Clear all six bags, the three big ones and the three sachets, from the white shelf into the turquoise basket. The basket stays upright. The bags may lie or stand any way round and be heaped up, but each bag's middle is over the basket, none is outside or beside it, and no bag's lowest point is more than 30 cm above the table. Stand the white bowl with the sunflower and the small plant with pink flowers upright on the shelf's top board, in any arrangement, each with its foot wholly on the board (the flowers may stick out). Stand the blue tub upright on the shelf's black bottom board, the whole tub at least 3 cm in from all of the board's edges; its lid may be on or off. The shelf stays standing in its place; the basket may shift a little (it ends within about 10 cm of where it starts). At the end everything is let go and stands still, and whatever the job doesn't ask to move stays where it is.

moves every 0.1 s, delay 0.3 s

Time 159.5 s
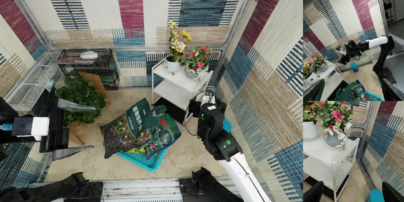C552 R565626349533519592594486469092 L463578292600505508505542410091

R513528497497497506500
R520535496495499506500
R512526499497497505500
R510522500498496505500
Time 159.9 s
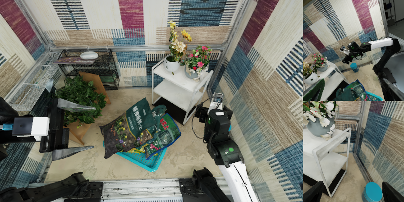C552 R572633346535523591593489466092 L463578292600505508505542410091

R512524499499496505500
R519528497498497505500
R512521500499496504500
R510519502499494504500
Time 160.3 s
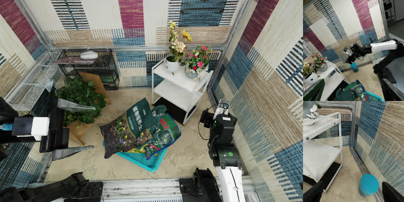C552 R580643344538529588592492462092 L463578292600505508505542410091

R510520502500494504500
R519526498499497504500
R512519500500496503500
R508520503500494502500
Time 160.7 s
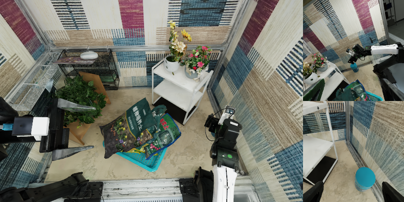C552 R589652342540534585591495459092 L463578292600505508505542410091

R509522504501494501500
R515532502499496502500
R511525503499496502500
R507524505500495501500
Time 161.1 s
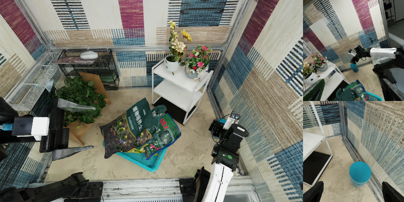C552 R595661340540538583590498457092 L463578292600505508505542410091

R506525505501495500500
R509534503501497500500
R508526503
R504524505502497498500
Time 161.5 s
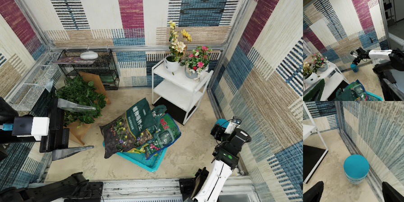C552 R599672339539543581590500456092 L463578292600505508505542410091

R503523507503496497500
R503532506502497498500
R503523506502497498500
R503521506502497497500
